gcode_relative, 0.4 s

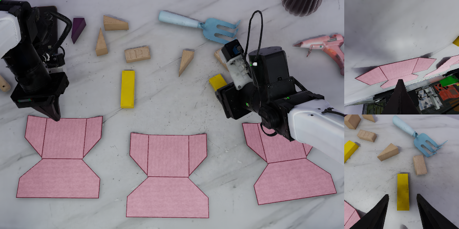R 389 -149 53, 54 31 -78, 49 -87 -1, 55. L 328 231 48, -39 -24 -89, -1 -96 26, 0. Camera -3 -1 850, 38 -2 -92, -1 -100 2

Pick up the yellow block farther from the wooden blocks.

T1 G91 G1 X3.6 Y1.0 Z-16.7 A0.1 B-0.2 C0.0 S55.8
